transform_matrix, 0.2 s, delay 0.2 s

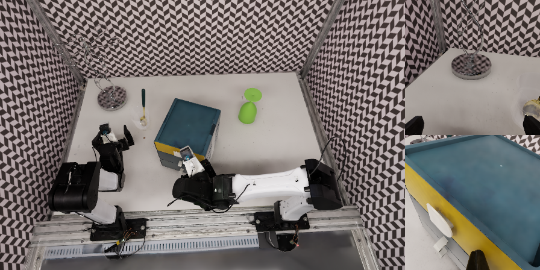R 181 18 194, 87 22 -44, 34 -91 23, 0. L 361 338 114, 96 23 -16, 23 -97 1, 94. Camera -165 7 971, 50 -3 -87, -5 -100 0
right matrix: 0.347 0.342 0.873 0.181 0.351 -0.911 0.217 0.018 0.869 0.231 -0.437 0.194; gripper: 0.000
left matrix: 0.151 0.232 0.961 0.361 0.050 -0.973 0.227 0.338 0.987 0.014 -0.158 0.114; gripper: 0.094

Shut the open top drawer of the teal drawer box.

right matrix: 0.342 0.332 0.879 0.182 0.350 -0.913 0.209 0.016 0.872 0.236 -0.428 0.196; gripper: 0.001
